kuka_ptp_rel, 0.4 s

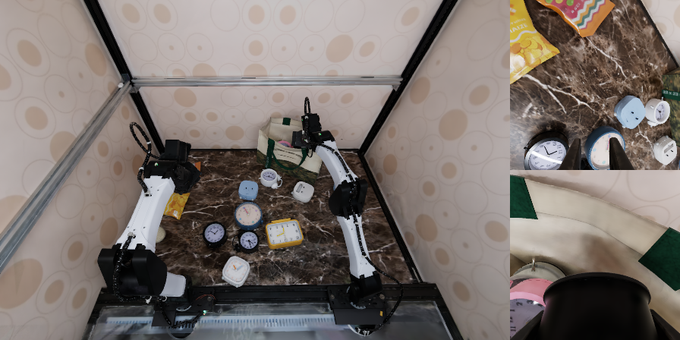R joints 14 147 151 -47 14 13, 646 -187 185, 74 -6 -67, -8 -100 0, 81. L joints -2 83 82 -59 1 -48, 356 290 240, 51 -4 -86, 62 -68 40, 23. Camera -123 68 882, 64 -2 -77, -1 -100 1

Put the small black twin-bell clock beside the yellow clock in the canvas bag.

R: PTP_REL {A1 0.08, A2 -0.54, A3 -0.95, A4 0.47, A5 0.14, A6 0.13}
R: GRIP(40.3)
L: GRIP(23.6)
